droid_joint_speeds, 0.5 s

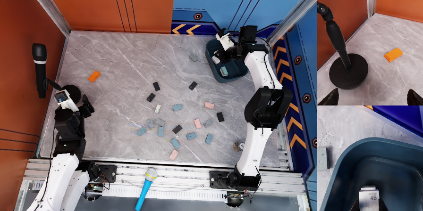R joints -1 142 124 -41 -19 -30, 603 -261 70, 51 32 -80, 56 -83 2, 23. L joints 9 51 15 12 -15 -6, 294 389 132, 84 38 -39, 41 -91 0, 85. Camera 67 18 818, 31 2 -95, 5 -100 0

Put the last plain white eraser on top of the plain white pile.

[0.00, -0.01, -0.03, 0.02, -0.01, 0.00, 0.87, 0.00, 0.00, 0.00, 0.00, 0.00, 0.00, 0.10]
